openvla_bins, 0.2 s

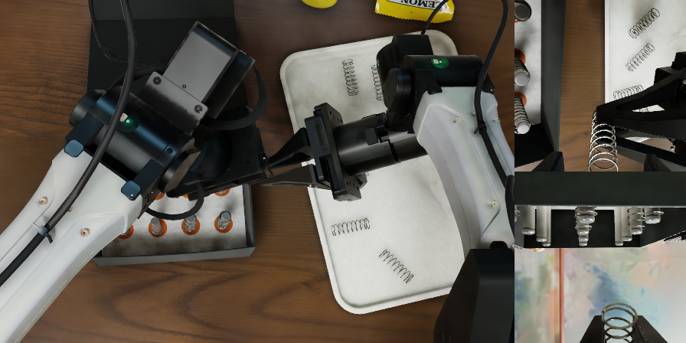R 14 2 755, -90 27 34, 20 95 -23, 14. L -13 -8 712, 39 11 91, 90 -26 -36, 39. Camera 872, 11 -24 -96

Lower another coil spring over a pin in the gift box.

128 128 128 128 128 128 0 128 128 127 129 128 128 113
